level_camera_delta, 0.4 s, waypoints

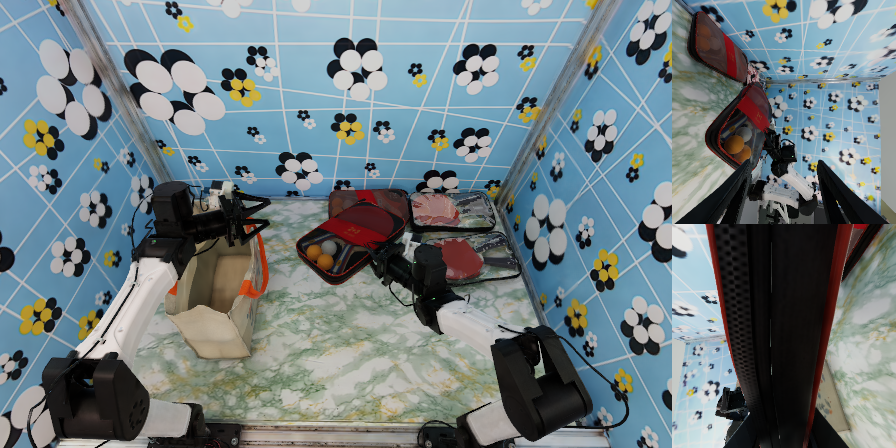R 76 705 494, -68 17 72, 5 98 -18, 25. L -161 569 493, 87 18 46, 19 -98 3, 64. Camera 914, 0 78 63, 100 1 0

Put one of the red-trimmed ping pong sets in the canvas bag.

R480433483515474513475 L502490497504503498501
